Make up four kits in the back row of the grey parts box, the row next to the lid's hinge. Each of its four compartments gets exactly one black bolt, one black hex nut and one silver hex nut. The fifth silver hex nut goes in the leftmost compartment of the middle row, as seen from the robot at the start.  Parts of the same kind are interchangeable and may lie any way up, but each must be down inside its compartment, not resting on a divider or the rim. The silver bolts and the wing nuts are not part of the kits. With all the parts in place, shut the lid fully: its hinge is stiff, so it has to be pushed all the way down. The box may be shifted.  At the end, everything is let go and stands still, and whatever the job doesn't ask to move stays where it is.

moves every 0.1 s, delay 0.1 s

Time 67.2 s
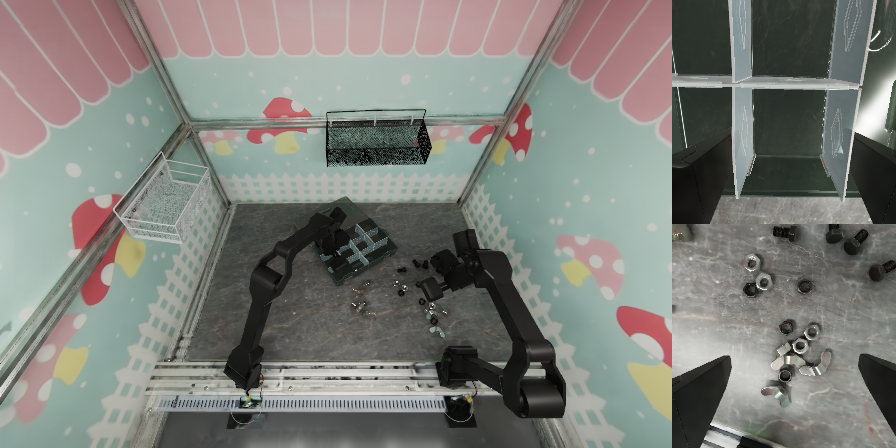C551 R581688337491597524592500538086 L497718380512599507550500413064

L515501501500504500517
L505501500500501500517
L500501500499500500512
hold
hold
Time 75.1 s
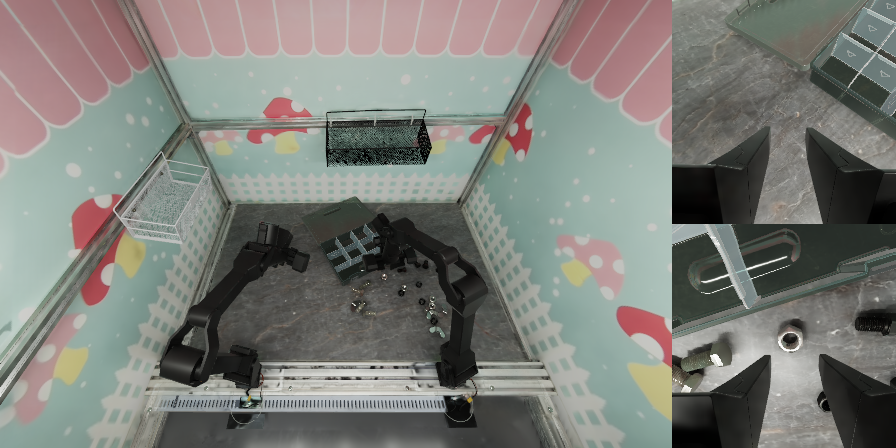C551 R547713365501600501598499520032 L461690372528574561591499459023

hold
R499511500500496500500
R498523500500491499500
R499526500500491499500
R500522500500494500500
R500518500
R500518500
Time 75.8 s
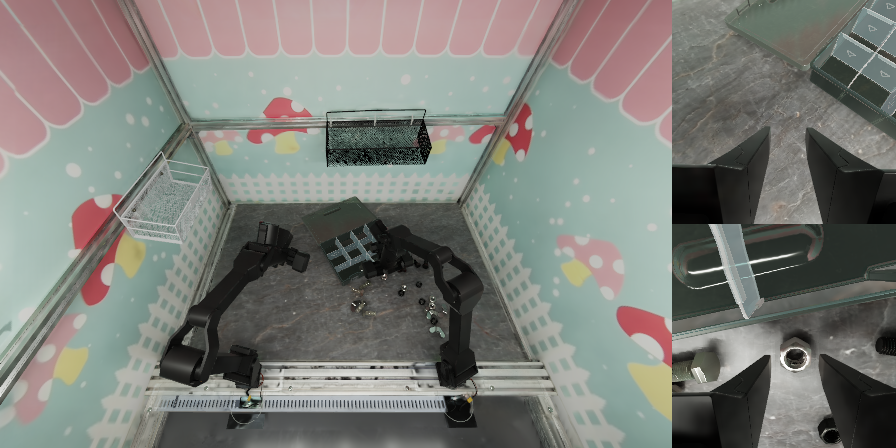C551 R546722365501600501595498530032 L461690372528574561591499459023

R500510500500500500468
R500503499500500500468
R500500500500500500480
R500500499500500499482
R500500500500500500482
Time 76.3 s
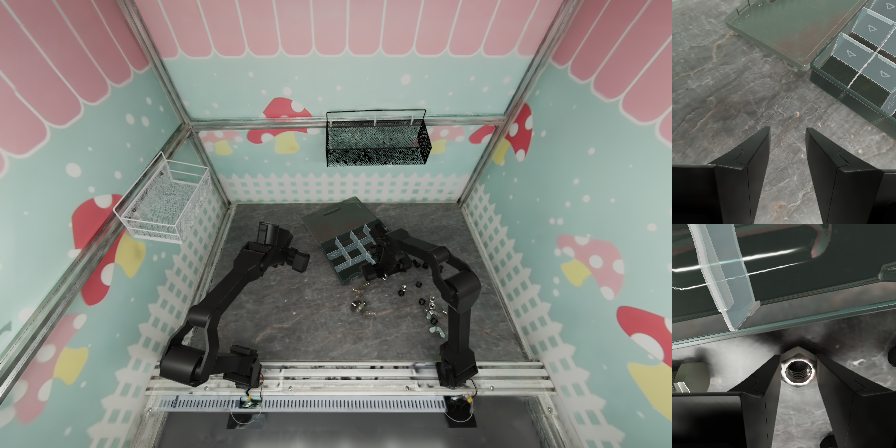C551 R546726365501600501595499531019 L461690372528574561591499459023

R500500499500500500482
R500496499
R500492500
R500477500
R500465500
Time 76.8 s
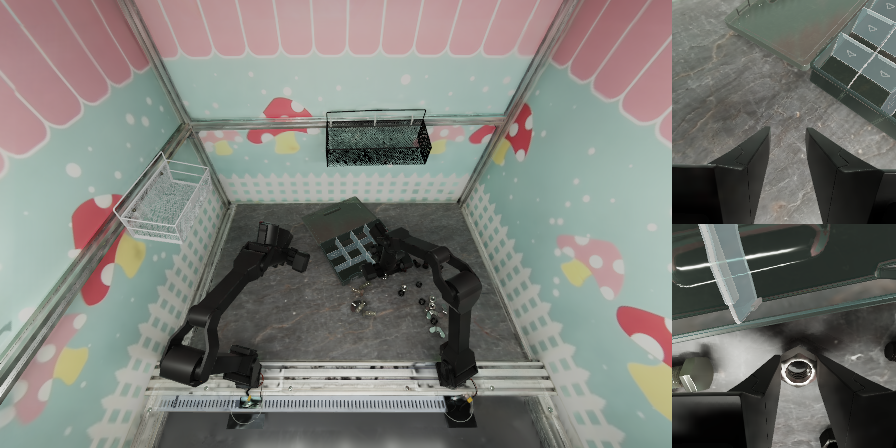C551 R546723365501600501595498531019 L461690372528574561591499459023

R501464500
R500469499
R500483500
R500494501
hold
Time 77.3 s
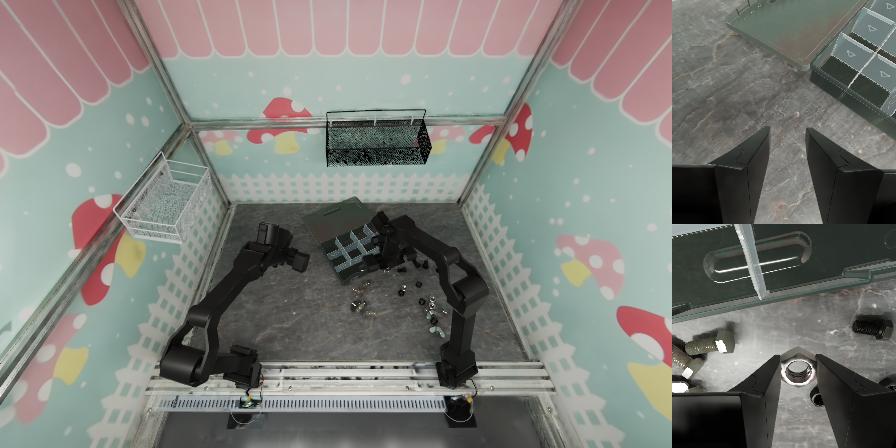C551 R546710365501600501595498531019 L461690372528574561591499459023

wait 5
R488495507503499501490
R474490513506497503490
R457489523510495505490
R448491529512494505490
R442493531513494505490
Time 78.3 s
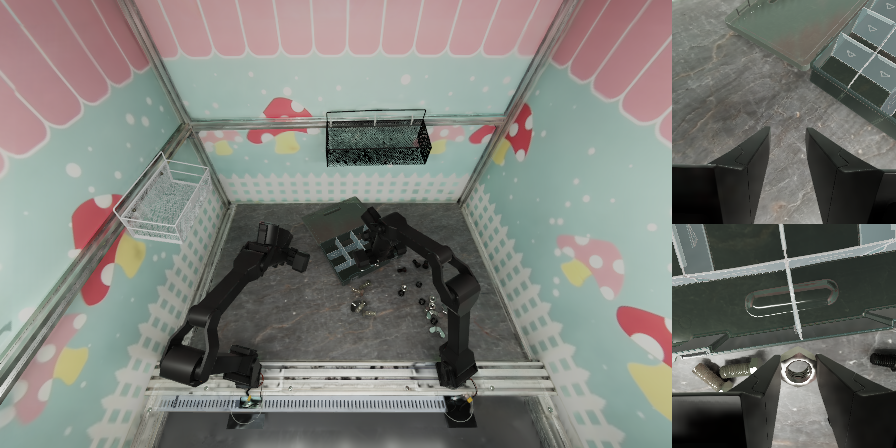C551 R534707372496599511594500535019 L461690372528574561591499459023

R442496531512494505490
R442498532512495506490
R442498532513495506490
R449501528512495505490
R457505524510495504490
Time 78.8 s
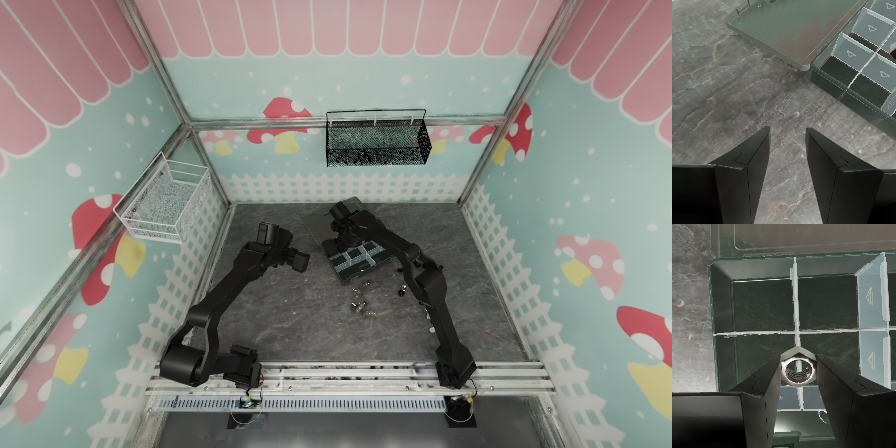C551 R505707387485594531590499545019 L461690372528574561591499459023

R472514517505497502490
R485520513
R493524510
R495524508
R498514505501500500514
